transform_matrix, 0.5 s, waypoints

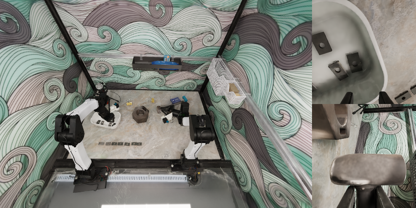R 383 -197 154, 55 81 -19, 17 12 98, 20. L 355 209 98, -1 -18 -98, -65 -75 14, 31. Camera -146 -61 882, 62 -10 -77, -12 -99 3
right matrix: -0.818 0.166 0.551 0.383 0.572 0.118 0.812 -0.197 0.070 0.979 -0.191 0.154; gripper: 0.020
left matrix: 0.763 -0.646 -0.012 0.355 -0.637 -0.750 -0.178 0.209 0.105 0.143 -0.984 0.098; gripper: 0.031

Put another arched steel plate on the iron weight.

right matrix: -0.818 0.168 0.551 0.383 0.571 0.118 0.812 -0.197 0.071 0.979 -0.192 0.154; gripper: 0.000
left matrix: 0.883 -0.469 -0.020 0.361 -0.465 -0.870 -0.164 0.216 0.059 0.154 -0.986 0.047; gripper: 0.030
